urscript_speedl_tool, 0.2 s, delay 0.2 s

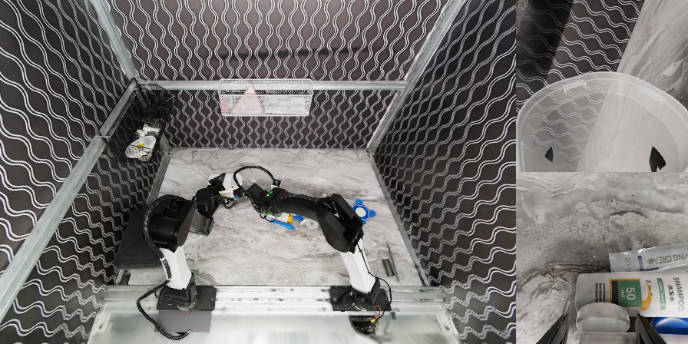R 67 852 489, 16 85 51, 95 1 -31, 54. L -135 773 563, 36 15 92, 37 88 -29, 76. Camera 886, 0 78 63, 100 0 0

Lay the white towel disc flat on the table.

speedl(in_tool([0.000, 0.000, 0.000, 0.00, 0.00, 0.00]), a=5) # right
rq_move(106) # right
speedl(in_tool([0.000, 0.000, 0.000, 0.00, 0.00, 0.00]), a=5) # left
rq_move(162) # left
